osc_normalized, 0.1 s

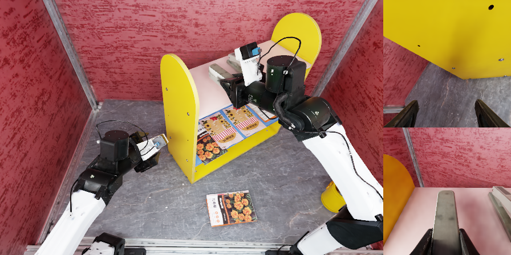R 368 -43 477, 79 54 -28, 56 -83 -2, 29. L 298 192 258, 79 -40 -47, -61 -52 -59, 67. Camera -133 64 871, 64 -1 -77, 1 -100 2

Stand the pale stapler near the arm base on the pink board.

[0.011, 0.004, -0.012, 0.000, 0.000, 0.000, 1.00, 0.000, 0.000, 0.000, 0.000, 0.000, 0.000, -0.53]
